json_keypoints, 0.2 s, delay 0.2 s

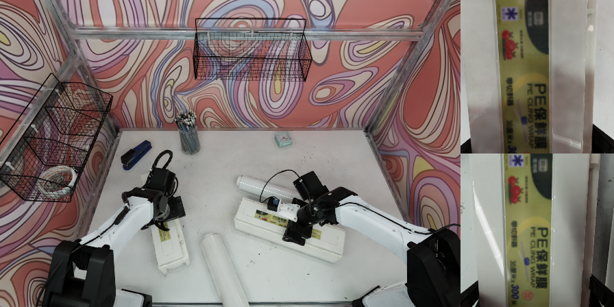R 254 -130 71, 15 34 -93, 94 -34 3, 88. L 293 278 69, 32 12 -94, 34 -94 -1, 93. Camera -114 56 880, 64 0 -77, 0 -100 0
{"right": {"points": [235.9, -170.3, 182.6, 202.8, -111.5, 69.7, 304.3, -148.3, 72.4]}, "left": {"points": [254.7, 263.4, 181.7, 312.5, 225.3, 68.6, 273.6, 331.1, 69.3]}}

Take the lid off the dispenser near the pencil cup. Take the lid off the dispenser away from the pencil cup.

{"right": {"points": [235.5, -169.8, 178.2, 205.9, -113.4, 65.8, 295.8, -146.3, 66.3]}, "left": {"points": [246.2, 269.6, 210.6, 304.5, 230.9, 97.8, 265.1, 337.6, 98.1]}}
